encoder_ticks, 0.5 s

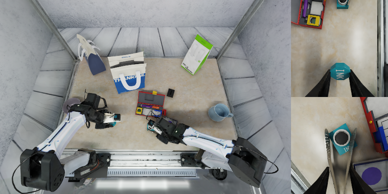R joints 56 78 34 -29 -1 -4, 144 -93 21, 16 25 -95, 85 -52 0, 47. L joints -10 76 45 -56 25 80, 198 202 79, 0 -43 -90, -100 0 -1, 40. Camera 0 0 850, 43 0 -90, 0 -100 0
2681,2937,2439,1713,2034,2005,47,1938,2907,2565,1411,2331,2957,40

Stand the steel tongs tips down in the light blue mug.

2683,2937,2438,1716,2038,2007,32,1938,2907,2565,1411,2331,2957,0
